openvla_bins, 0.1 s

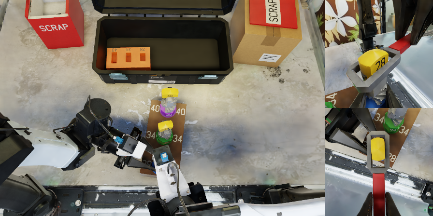R 20 182 513, -13 1 99, 95 -30 13, 16. L -12 134 594, 89 45 -3, -44 86 -27, 28. Camera 721, 2 -35 -94

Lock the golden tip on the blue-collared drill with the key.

128 128 128 127 128 128 0 128 128 128 128 128 128 68
